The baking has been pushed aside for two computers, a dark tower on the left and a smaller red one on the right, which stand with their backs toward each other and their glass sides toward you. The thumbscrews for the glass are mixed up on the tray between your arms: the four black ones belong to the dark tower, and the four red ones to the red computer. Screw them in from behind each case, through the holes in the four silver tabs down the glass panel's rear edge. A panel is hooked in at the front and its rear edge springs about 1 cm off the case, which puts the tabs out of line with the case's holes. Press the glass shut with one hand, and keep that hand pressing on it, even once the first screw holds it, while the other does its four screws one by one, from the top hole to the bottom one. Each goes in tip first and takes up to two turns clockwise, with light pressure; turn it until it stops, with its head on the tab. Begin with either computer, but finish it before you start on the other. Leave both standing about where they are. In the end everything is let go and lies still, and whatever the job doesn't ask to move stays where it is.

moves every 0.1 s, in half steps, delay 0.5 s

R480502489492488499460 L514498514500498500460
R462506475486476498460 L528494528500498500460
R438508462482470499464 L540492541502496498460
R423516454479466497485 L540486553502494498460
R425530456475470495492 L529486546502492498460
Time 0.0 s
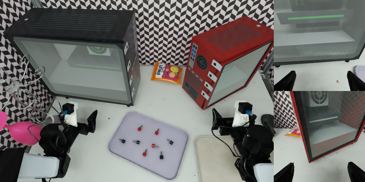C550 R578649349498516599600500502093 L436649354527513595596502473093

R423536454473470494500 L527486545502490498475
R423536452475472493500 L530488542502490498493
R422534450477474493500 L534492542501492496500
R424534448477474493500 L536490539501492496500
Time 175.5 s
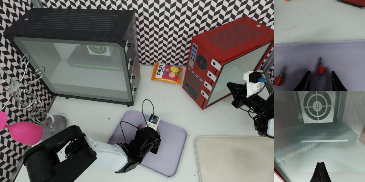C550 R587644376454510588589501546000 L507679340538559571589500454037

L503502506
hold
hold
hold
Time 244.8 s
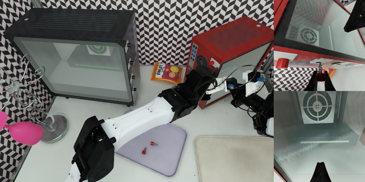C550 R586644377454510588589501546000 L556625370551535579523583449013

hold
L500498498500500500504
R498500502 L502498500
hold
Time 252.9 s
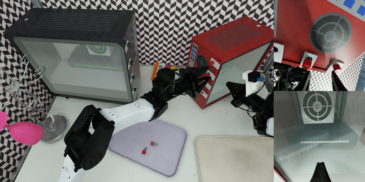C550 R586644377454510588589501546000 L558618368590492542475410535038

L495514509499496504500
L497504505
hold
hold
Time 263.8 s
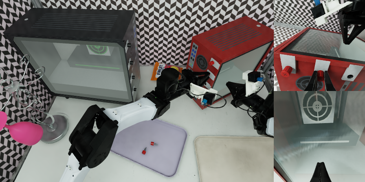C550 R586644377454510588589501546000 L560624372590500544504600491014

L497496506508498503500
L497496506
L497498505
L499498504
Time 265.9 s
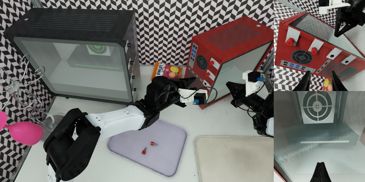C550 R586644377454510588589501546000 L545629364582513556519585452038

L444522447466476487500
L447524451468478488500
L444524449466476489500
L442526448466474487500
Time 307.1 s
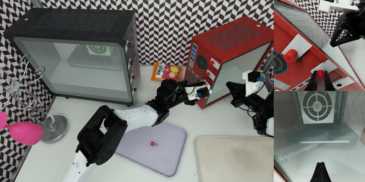C550 R586644377454510588589501546000 L560639373589501545529574439014

L504494497595500545523
R500500500 L502494498560500528523
L502494498536500515517
L502496498519502507500
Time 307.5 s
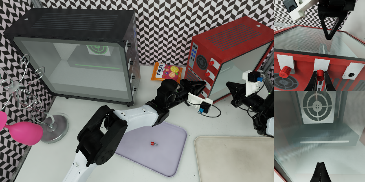C550 R586644377454510588589501546000 L560638373589502546501600494014

L502496498510502503500
L502496498506502499500
L502496498
hold
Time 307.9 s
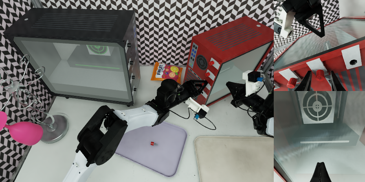C550 R586644377454510588589501546000 L560638373589502546480591535035

hold
hold
hold
L500504502
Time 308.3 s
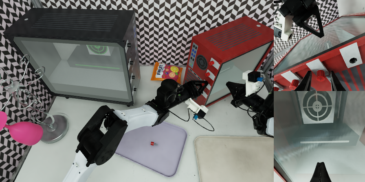C550 R586644377454510588589501546000 L560638372589501545478588541035

hold
hold
hold
hold
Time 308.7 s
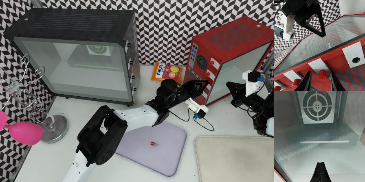C550 R586644377454510588589501546000 L560637372589500545479588542035

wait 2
R498500502 L500500498459500480509
L498500498415502457509
L498502498382502440505
L496502501365502432500
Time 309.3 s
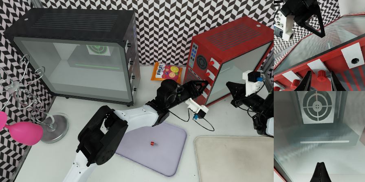C550 R586644377454510588589501546000 L560638372589500545479588542035

L478502487384508450494
L456504478407514471494
L436510461428518488500
L419490455443518494500
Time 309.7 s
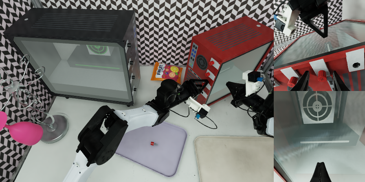C550 R586644377454510588589501546000 L560638372589500545489597522043

L427492456456516500500
L434492449462518499500
L435494442464518501500
L440494444468518502500
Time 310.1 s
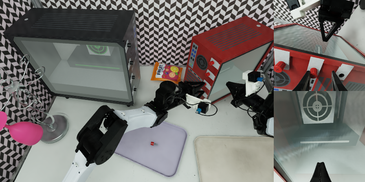C550 R586644377454510588589501546000 L558641371591504541511594468038

L435494442468516502500
L431496443466516505500
L438498444470516504500
L435502442469516506500
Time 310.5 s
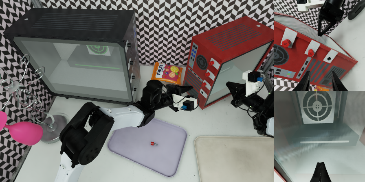C550 R586644377454510588589501546000 L546644366593513534508583446038

L433506437467516509500
L437508438469514508500
L435508438467514511500
L430512435465516511500
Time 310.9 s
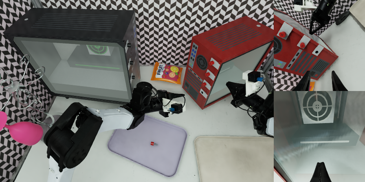C550 R586644377454510588589501546000 L537647359595520524502573431038

L436514436467514511500
L432518433465514513500
L429522429464514515500
L436520432468514515500
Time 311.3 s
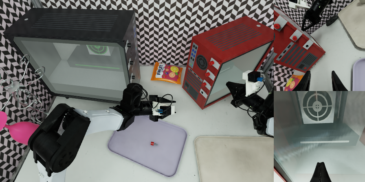C550 R586644377454510588589501546000 L527650353595527516496561421038

L431524429468514517500
L431528423466514519500
L435528424470514518500
L439532424469514521500
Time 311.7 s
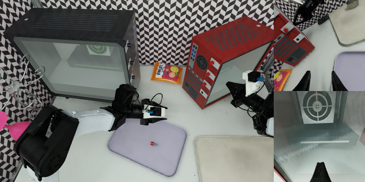C550 R586644377454510588589501546000 L518654347594534507490546412038

L445532427470512518500
L451530428472512518500
L461518441480510513500
L475518449480510513500
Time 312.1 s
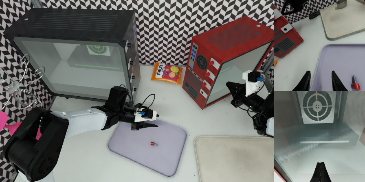C550 R586644377454510588589501546000 L509658341591542498484530406038

L484520458480508513500
L491520465480508515500
L494522471482506515500
L492526473482506515500
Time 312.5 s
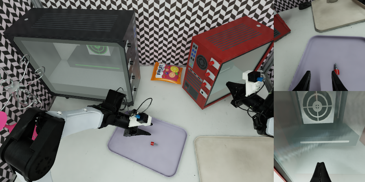C550 R586644377454510588589501546000 L502664335586550489479515403038

L492522471488506512500
L496520472491506509500
L498518474495506507500
R500500500 L501520476497506505500
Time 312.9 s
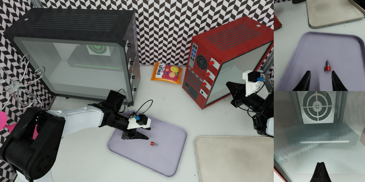C550 R586644377454510588589501546000 L501666332583553484477506403038

L499518478496504503500
L497514480496504503500
L495510480496504503500
L495512477494504503500
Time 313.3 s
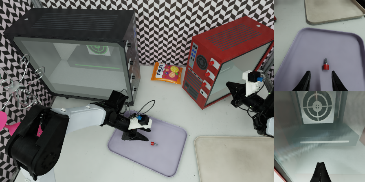C550 R586644377454510588589501546000 L501669331581556481477500403038

L495512477494504503500
L495510477494504503500
L495510477494504503500
L493510481494502503500
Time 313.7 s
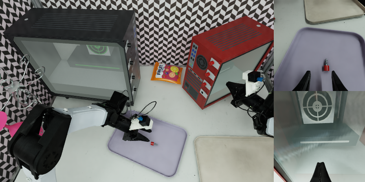C550 R586644377454510588589501546000 L501670331581556481476501403038

L494506485
L497502492
hold
L500496500
L500496500
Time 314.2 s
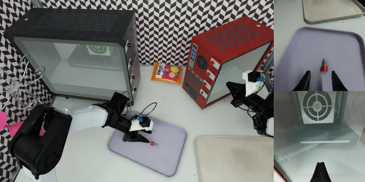C550 R586644377454510588589501546000 L501671330580556480476499403038

L500496502
L500496502
L500496500
L500496502
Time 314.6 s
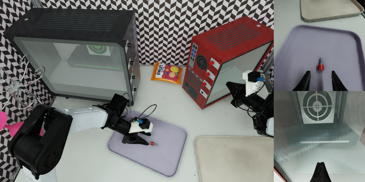C550 R586644377454510588589501546000 L501672328579557478475497403038

L500496502
L500496502
L500496502
R498500502 L508502499
L516510496
L522518495502502500500
L522524497
L516526502
L508532503
L505534503496496503500
L504536501497496505500
L504534501497498505500
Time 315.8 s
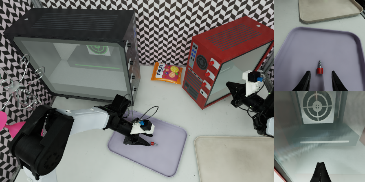C550 R586644377454510588589501546000 L503672327579556478473500404038

L504532501
R500500500 L502530502
L503526504
L501522504
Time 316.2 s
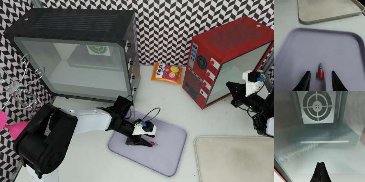C550 R586644377454510588589501546000 L504674327580556478473501404038

L500520502
L500520502
L500520502
L500520502497496505500
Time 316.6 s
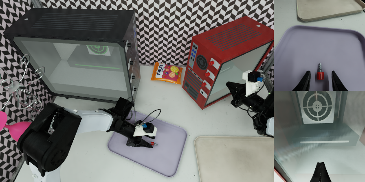C550 R586644377454510588589501546000 L505677327580556477472500404038

L500516500
L500510500
hold
hold
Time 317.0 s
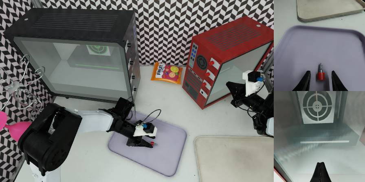C550 R586644377454510588589501546000 L505677327580556477472500404038

hold
hold
hold
L500500500500502500470
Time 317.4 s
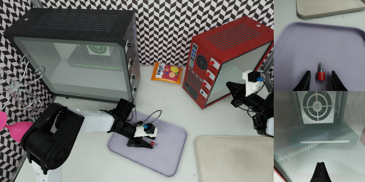C550 R586644377454510588589501546000 L505679327579557478474499404038

L500500500500502498470
L500498500500500498485
L500498500500500498495
L500498500500500500495
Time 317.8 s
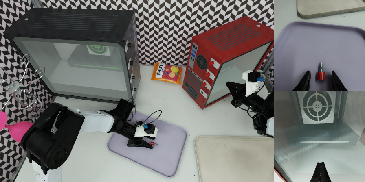C550 R586644377454510588589501546000 L505679327579557478474499403038

hold
L500498500500500498504
hold
L500498500500500500490
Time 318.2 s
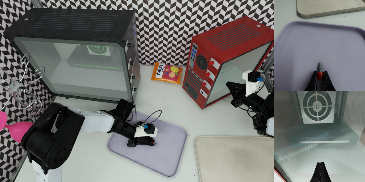C550 R586644377454510588589501546000 L505679327579557478474498403013

hold
R498500502 L496478501500500500504
L492458503
L502432514507492495500
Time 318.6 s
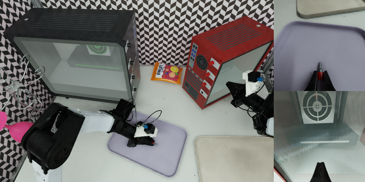C550 R586644377454510588589501546000 L505679327579557478474498403013

L514406528519482491500
L521404535523480489500
L537416549527476490500
L553434559525474492500
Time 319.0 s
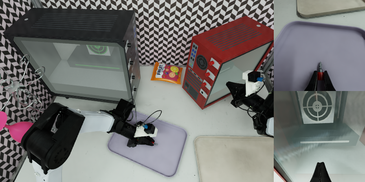C550 R586644377454510588589501546000 L505679327579557478474498403013

L557446563525474494500
L565440574529470492490
L571434587533468491490
L573432591533468491504
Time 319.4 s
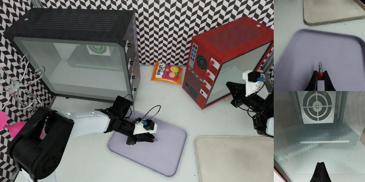C550 R586644377454510588589501546000 L506671329581556485480502402013

L576438592533468493500
L574450593532466496500
L569456587530466496490
L569452587530466496490
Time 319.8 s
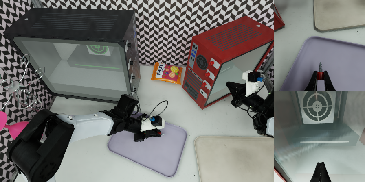C550 R586644377454510588589501546000 L513667334582557497489510401013

L569446589532464498504
L569444587532466498500
L569442587534464497500
L569446585532464499490
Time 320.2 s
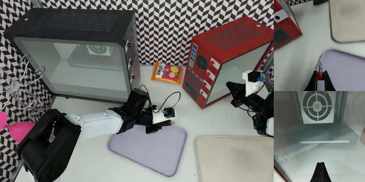C550 R586644377454510588589501546000 L524662343582556513500522403013

L560450578530464500490
L552456571529464502504
L539462561527466504500
L534466554525468505500
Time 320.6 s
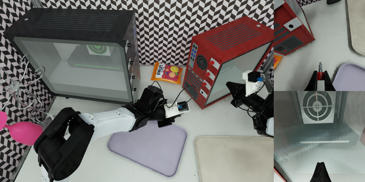C550 R586644377454510588589501546000 L535660352578555529511533406013

L523468545520472501490
L518466540521472503490
L517464538521472503504
L519462536523472503500
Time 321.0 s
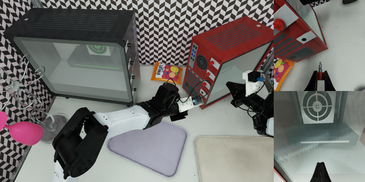C550 R586644377454510588589501546000 L545657360572552545521545413013

L519464532522474501500
L510466527518478499490
L508466529514484498490
R500500502 L510464531512488496504
